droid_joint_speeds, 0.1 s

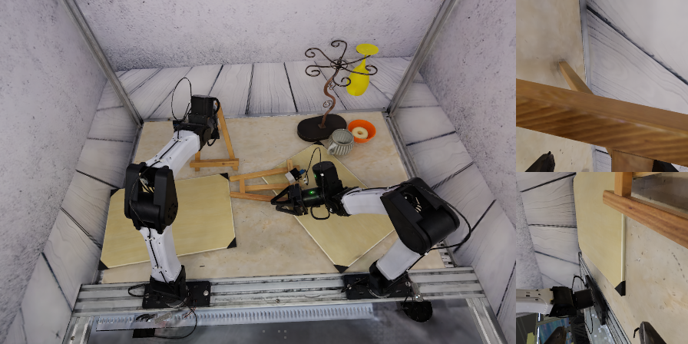R joints 28 95 35 22 -57 59, 245 -15 106, 0 94 -34, -2 -34 -94, 52. L joints -13 113 90 -15 -11 -98, 557 207 191, 82 -1 -58, 58 -1 82, 65. Camera -149 44 891, 56 0 -83, -4 -100 -2

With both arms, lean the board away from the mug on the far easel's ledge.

[0.00, 0.00, 0.00, 0.00, 0.00, 0.00, 0.44, -0.04, -0.28, -0.18, -0.08, -0.04, -0.02, 0.31]
